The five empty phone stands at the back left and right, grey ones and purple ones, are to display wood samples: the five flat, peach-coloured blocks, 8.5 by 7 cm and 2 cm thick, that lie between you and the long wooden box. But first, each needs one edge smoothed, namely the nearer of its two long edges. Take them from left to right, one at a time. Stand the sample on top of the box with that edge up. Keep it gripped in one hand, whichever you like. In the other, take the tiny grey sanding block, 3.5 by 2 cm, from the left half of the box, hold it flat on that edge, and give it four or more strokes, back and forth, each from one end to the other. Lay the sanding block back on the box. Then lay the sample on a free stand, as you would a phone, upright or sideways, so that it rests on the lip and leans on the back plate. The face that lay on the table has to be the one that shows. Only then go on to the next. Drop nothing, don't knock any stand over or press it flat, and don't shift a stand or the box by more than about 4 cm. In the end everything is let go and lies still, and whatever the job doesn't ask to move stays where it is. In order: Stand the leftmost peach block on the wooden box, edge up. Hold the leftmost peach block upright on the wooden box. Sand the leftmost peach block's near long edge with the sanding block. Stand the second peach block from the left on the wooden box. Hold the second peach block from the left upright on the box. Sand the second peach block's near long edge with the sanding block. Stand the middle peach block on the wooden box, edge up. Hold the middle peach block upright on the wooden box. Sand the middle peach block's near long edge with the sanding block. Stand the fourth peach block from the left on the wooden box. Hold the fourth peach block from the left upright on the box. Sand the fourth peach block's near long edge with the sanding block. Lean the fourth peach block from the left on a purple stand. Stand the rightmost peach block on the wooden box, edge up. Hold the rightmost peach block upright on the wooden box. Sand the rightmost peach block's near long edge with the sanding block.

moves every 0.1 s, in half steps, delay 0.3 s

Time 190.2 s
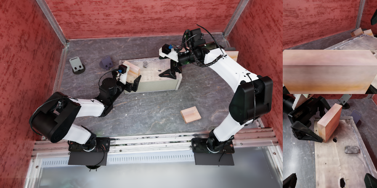C563 R518654371417556506504494600094 L488668372552513585585502448095

R551536440501496482500 L498486502485498509500
R553538436502496480500 L498486502481498511500
R556542432500496480500 L496492500477498512500
R551540438500496480500 L496490500481498513500
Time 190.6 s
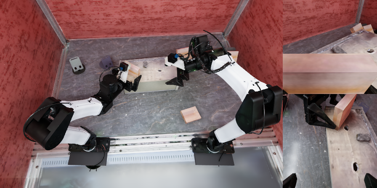C563 R526658361421561506501491600094 L489667371552522583585502447095

R553542438498496480500 L496488500481498513500
R557546434498494480500 L496492498477498512500
R553544438495496482500 L496490500481498511500
R555548434495494482500 L496486498481498511500
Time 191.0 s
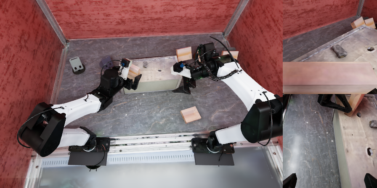C563 R533662353425566506498490599094 L489666371550533580584503446095

R556552432495494482500 L494488498479498512500
R553550438493494483500 L494484498483498511500
R555554438491492485500 L494484498481498511500
R557558438491492487500 L494492498479496514500
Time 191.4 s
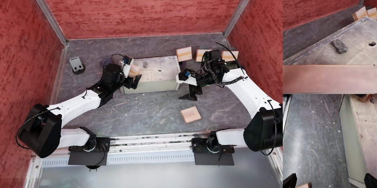C563 R540666347428570505497489599094 L489667371548544576584503446095

R551558442489492489500 L494494498481496513500
R551560440487490491500 L494498500479496514500
R551564444487488493500 L490504497477496516500
R546562445484490495500 L492502499479496514500
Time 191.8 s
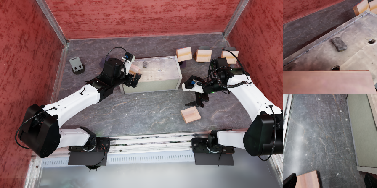C563 R548672341432573505495489599094 L489665371545554571584502446095

R540568445482488495500 L492498499479496512500
R534564449482488497500 L492498497479496512500
R530562450482488497500 L494498500481496513500
R522548456484490497500 L494498498485496509500
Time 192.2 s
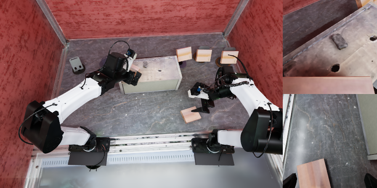C563 R557681336433574502494492599094 L488665371541565565584502445095

R511542463488490497500 L494498498487496509500
R507540468490492497500 L494498500487496507500
R504542470488494497500 L496492504489496507500
R502538472488496497500 L496492504492496505500
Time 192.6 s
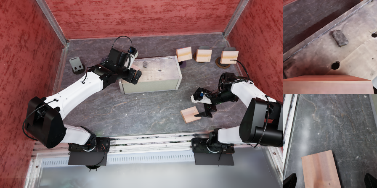C563 R561688332433574498491495600094 L488665370537572559584502445095

R502534474488496497500 L496492504494496506500
R502530474488498497500 L496494502496496504500
R502524472486498497500 L499490508496498504500
R500518470486498497500 L503486512496496504500
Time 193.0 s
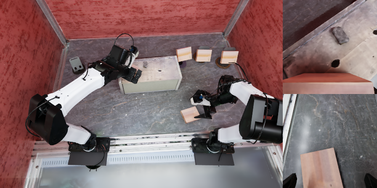C563 R562692332433574497489494599094 L488665370534576555584502445095

R500514470486498499500 L505482514
R500514470484498499500 L501486510
R501512468484498499500 L496492506
R499512468484498499500 L496494504
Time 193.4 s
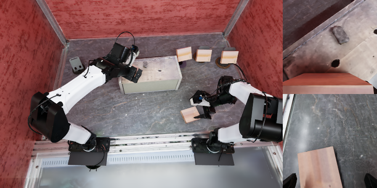C563 R562694332433574498489493599094 L489664371533578553584502445095

R498510470486498499500 L498492506
R500506478488498499500 L498492506
R499502486492500499500 L498492506
R499500492 L498496504
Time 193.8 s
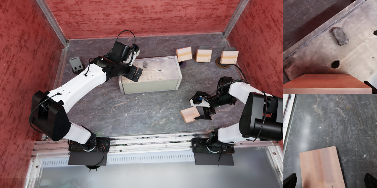C563 R562695331433575496489495599094 L489664371533579552584502445095

R498498496 L498498504
L498500504
hold
hold
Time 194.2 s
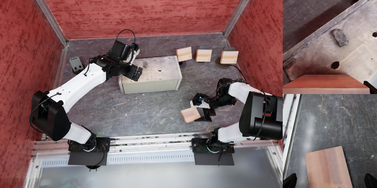C563 R562696329434575493488500599094 L489663371533579553584501446095

hold
hold
hold
hold
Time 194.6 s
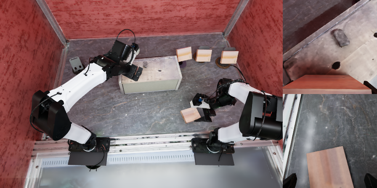C563 R562696328434575492488500599094 L489663372532579553584502446095

hold
hold
L500498500500502500460
L500498500500502500460
L502498498500502500460
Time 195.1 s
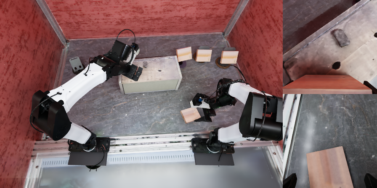C563 R562696328434575492489500599094 L489663372532579553584502446095

L502498498500502500460
L502498498500502500460
hold
hold
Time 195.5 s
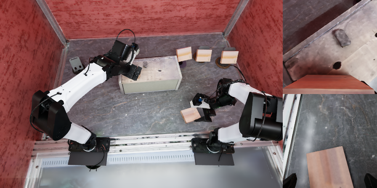C563 R562696328434575492489500599094 L488663372531579553585503447086

L500472500
L500446502500500500490
L484440527498484498490
L462452545496470498490
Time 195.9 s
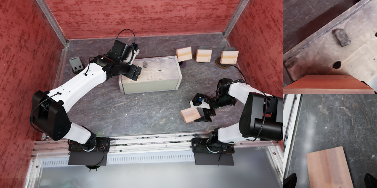C563 R562696328434575492489500599094 L488663372531579553585503447086

L459488535492472499490
L447514540488462501490
L444520546488456501490
L437514561488448499490
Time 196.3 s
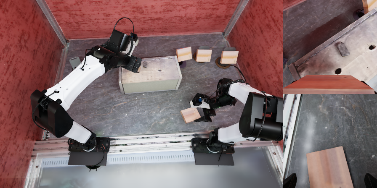C563 R562696328434575492489500599094 L489652376531577556586501449086

L431510565490442497490
L427508558488440497490
L428508552488440497490
L428508548486440497490
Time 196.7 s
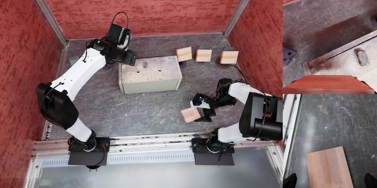C563 R562696328434575492489500599094 L481654385519581555595499469086

L426512542486440499490
L427518534484438499490
L428524528484438501490
L430532521486438503490
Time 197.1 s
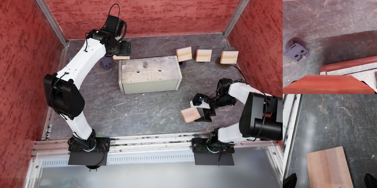C563 R562696328434575492489500599094 L472655396506584554600495496086

L431538515486438505490
L434548503487438509490
L436554495491436511490
L443560487493442513490
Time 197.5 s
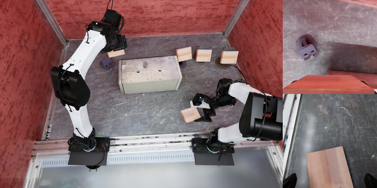C563 R562696328434575492489500599094 L464657403494587549597494523086

L449558488495450514490
L457554485495462512490
L465556485493472511490
L471552488495480510490
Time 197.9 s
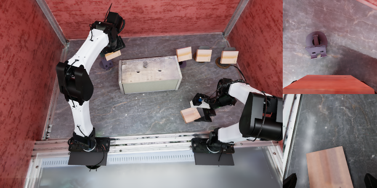C563 R562696328434575493489500599094 L458664405480588543588497547086

L475546490497486510490
L477540490497488510490
L479534490497490510490
L479530492497492510490
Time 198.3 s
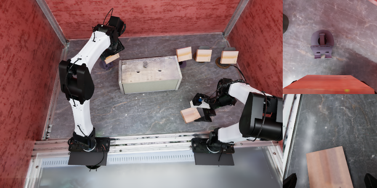C563 R562696328434575493489500599094 L455669405475588539583499556086

L479534490495492510490
L479538488495494510490
L479534488495494510490
L479530486495494510490
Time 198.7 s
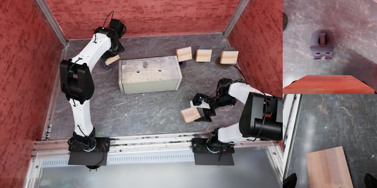C563 R562696328434575493489500599094 L455672405474588540582498557086

L479522488495494510490
L479520488495494510490
L479520486495494510490
L479520486495494510490
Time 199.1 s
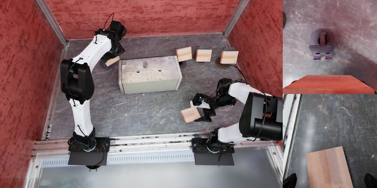C563 R562696328434575493489500599094 L455674405474588539582499557086

L481516486495494508490
L487506493498496506490
L490502497
L494500498
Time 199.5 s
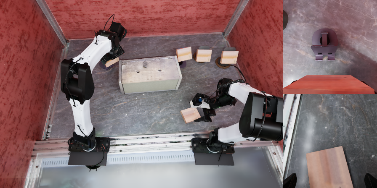C563 R562696328434575493489500599094 L454676404472588539581500558086

L496502496
L498502496
L500502496
hold
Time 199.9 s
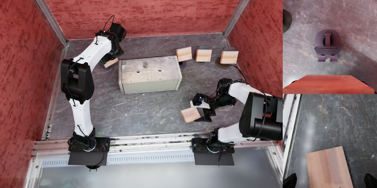C563 R562696328434575493489500599094 L452676404469587538580502559086

hold
hold
hold
hold
L498510506498500498490
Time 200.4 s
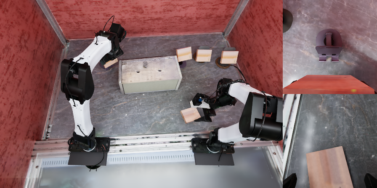C563 R562696328434575493489500599094 L452677404469587537580503560086

L493522511496500496490
L486540521492500493490
L484554531491502489490
L489556537491506487490
L497544540495508488490
L507520535499510488490
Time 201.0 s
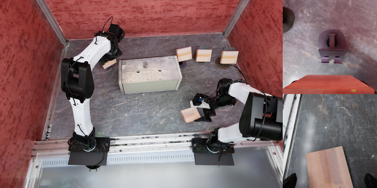C563 R562696328434575493489500599094 L449681404468589534579505561086

L513508533503510488490
L514504531503508488490
L512506529503508490490
L510510525501506490490
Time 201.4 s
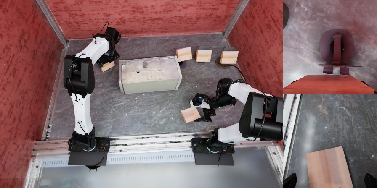C563 R562696328434575493489500599094 L445690407470591527578507562086

L510510521501506490490
L512506521501506490490
L513506519501506490490
L515506519501508490490
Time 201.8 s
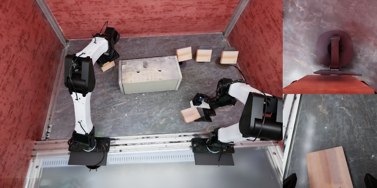C563 R562696328434575493489500599094 L445692408472592526579506561086

L515508515501508492490
L515510515501506492490
L513506515501506492490
L513504515501506492490
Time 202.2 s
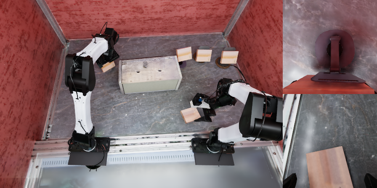C563 R562696328434575493489500599094 L445694409474593525579506561086

L513504513501506492490
L513504511500506494490
L513504511500506494490
L513504511500506494490
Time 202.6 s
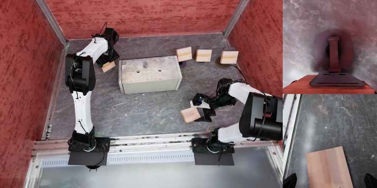C563 R562696328434575493489500599094 L445695409475594525579505561086

L511504509500506494490
L509504507500504496490
L510504505
L508504503
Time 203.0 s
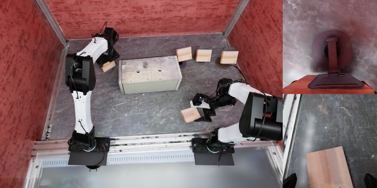C563 R562696328434575493489500599094 L445695410476594525579504561086

L506502500
L504502500
hold
hold
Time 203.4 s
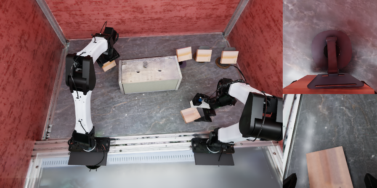C563 R562696328434575493489500599094 L446695411477594526580503559086

R497516512504502498500 L502502500500500500514
R492532523508504499500 L500502500500500500511
R487544517506504498500 L500502500500500500510
R481550511 L496496498
R484542503500502500500 L496482498504500502500
R488532503 L496474498
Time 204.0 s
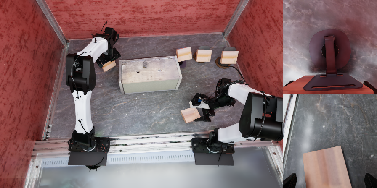C563 R561698329434575495489498599094 L447696411479594526581502559094

R490524501498502502500 L496462498508500501500
R490522495494500502500 L494452496510500501500
R492516495 L494438496512500499500
R494510498 L494426496516500499500
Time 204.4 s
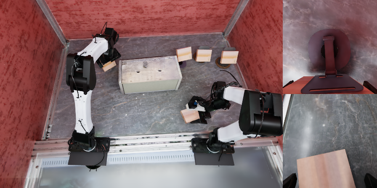C563 R559704328434575494489498599094 L447696411479594526581502559095

R496506500 L494420496516500499500
R498504500 L496424494516500499500
R498504498 L496434494514500499500
R498504498 L497442492512500501500
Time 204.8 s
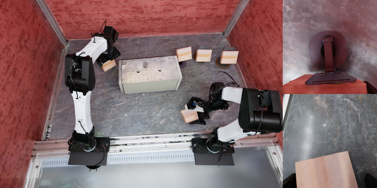C563 R558706328434575493489499599094 L447692412480594529581499559095

R498504498 L495448492510498501500
L495450492510498501500
L493450491510498501500
L493446491510498501500
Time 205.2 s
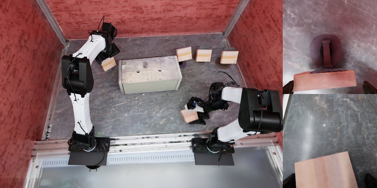C563 R558706328434575493489500599094 L447686412481592533581496559095

L493446491512498499500
L493450491510498501500
L493458491508498501500
L495464492506498500500
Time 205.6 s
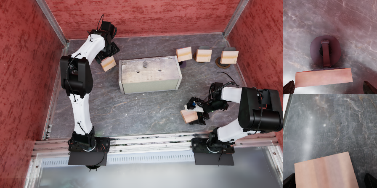C563 R558706328434575493489500599094 L447683412481592535581494559095

L495468492506498500500
L495468492506498500500
L495468492506498500500
L495468492506498500500
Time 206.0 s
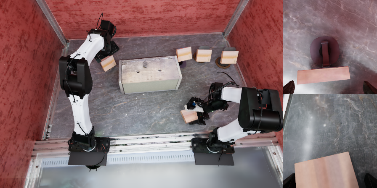C563 R558706328434575492489501599094 L447682412481591537581493559095

L495472492
L495482492
L496496494
L496508496
L496508498
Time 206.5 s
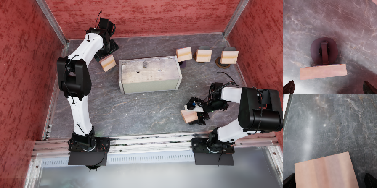C563 R558706328434575492489501599094 L447677412482590540581491558095

L496508500
L498506502
L500504502
L500504502
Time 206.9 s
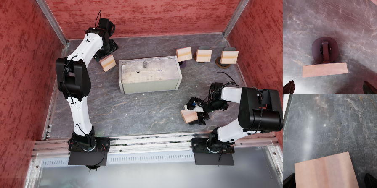C563 R558706328434575492489501599094 L447677411481590539581491559095

L500504502
L500504502
L500504502
L500504502
L500504502
L502504502
L502504502
R500500500500500500460 L502504502
R500500500500500500460 L500504502
R500500500502500498460 L500504502
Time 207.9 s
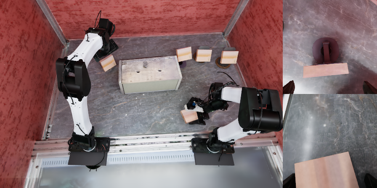C563 R558706328434575492489501599094 L446677411481590539580491559095

R502500502502500498460
R502500502502500498460
R502500504502500498460
R502500504
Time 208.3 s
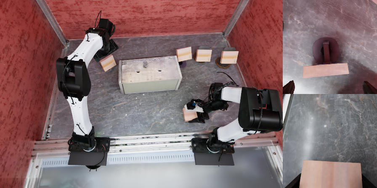C563 R557706327434574492489501599073 L446677411481590539580492559095

R502500504
R508474503
R514448503
R502422506492508503490 L513482487506508498500
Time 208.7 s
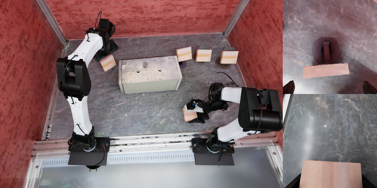C563 R557707327434574492489501599073 L446678411481590539580492559095

R489410507479514506490 L524468472510516495500
R486436495475514508490 L520468472510516495500
R475450492469518512490 L533440462517524491500
R463456491467520515490 L541420461525530488500
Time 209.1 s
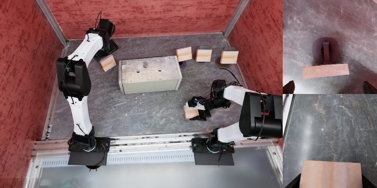C563 R558700330434575495490498600073 L446678410481590539580492559095

R460456501469520516490 L544426453523532488500
R457450513469524518490 L552426450527536488500
R455450516466528519490 L556432450529540488500
R459456513470526520490 L550448454525536490500
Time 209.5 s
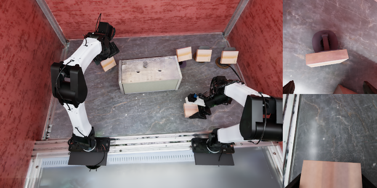C563 R555694329432572490497511599073 L450674403486589544585488552095

R455454514466526521490 L554448452529538490500
R453452516464528523490 L558448450535540491500
R458456519472522520490 L549458458531534492500
R456454521470524522490 L553452458535538493500
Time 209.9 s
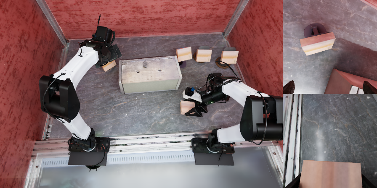C563 R550689331427567488507525597073 L456666394497584554591480537095

R452450526468526524490 L557450458539540491500
R460456525474522520490 L547462464533532495500
R458452529474524522490 L551456458537536493500
R453448530472526524490 L557452458541538491500
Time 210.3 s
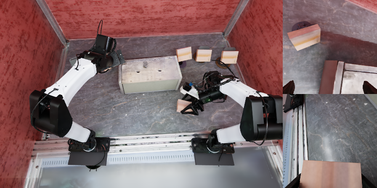C563 R545685331422561486515540590073 L463663385508577563595475520095

R460452529478520522490 L545462463533532495500
R455446531478522524490 L551456458537534493500
R453440532476524526490 L556454456541538493500
R460446529484518523490 L545466461535532495500
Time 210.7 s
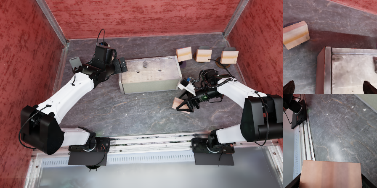C563 R539682333417554486522555581073 L469661376518569570596472502095

R458444527480520526490 L552458456539534493500
R456446527472522528490 L556454454543538491500
R448440526468524530490 L561458437547542492500
R445434530467526532490 L566452431549546490500
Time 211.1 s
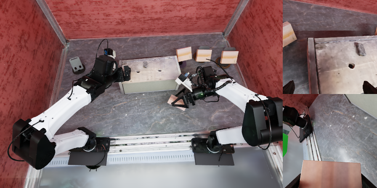C563 R535678335413548488526565571073 L475659369528561574595472487095

R445428534467526534490 L565448433551546490500
R447426538469526534490 L563450435553544490500
R449422542471524536490 L563452435553544490500
R449418542473524536490 L562452433553544488500
